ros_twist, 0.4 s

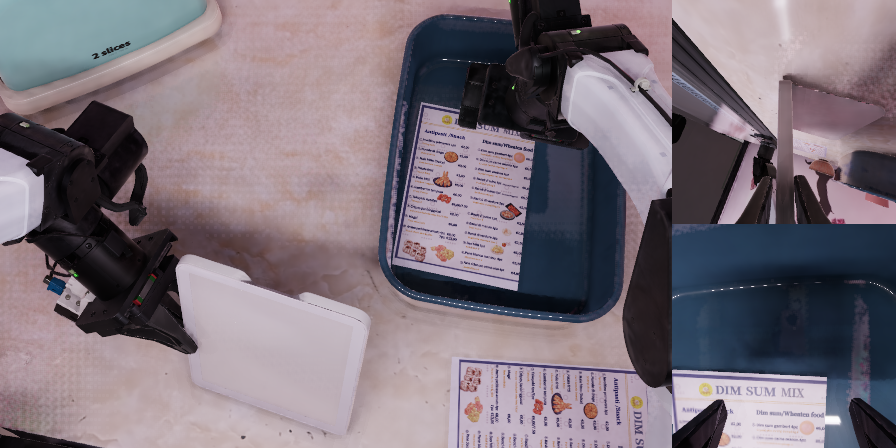R 482 -152 39, 32 4 -95, -2 -100 -5, 85. L 159 140 94, -32 -64 -70, 94 -15 -29, 14. Camera 8 -28 808, 37 7 -93, 18 -98 0

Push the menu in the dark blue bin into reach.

right_twist: {linear: {x: 0.000, y: 0.001, z: -0.024}, angular: {x: 0.00, y: 0.00, z: 0.01}}
right_gripper: {position: 0.085}
left_twist: {linear: {x: -0.001, y: 0.000, z: 0.000}, angular: {x: 0.00, y: 0.00, z: 0.00}}
left_gripper: {position: 0.000}
